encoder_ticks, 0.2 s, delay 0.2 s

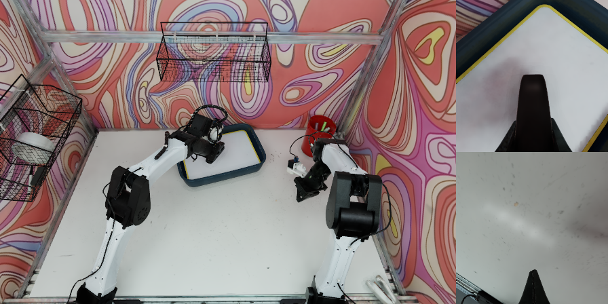R joints -8 114 88 -74 -16 -33, 337 -304 71, -13 29 -95, 37 -87 -31, 0. L joints -29 139 124 -37 3 1, 537 -2 96, 51 -33 -79, -51 -86 2, 28. Camera -140 -53 883, 65 0 -76, 0 -100 0
1961,3345,3048,1208,1870,1676,0,1714,3626,3459,1626,2078,2061,28

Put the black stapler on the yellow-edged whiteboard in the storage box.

1961,3345,3048,1208,1870,1676,0,1722,3633,3382,1760,2055,2053,0
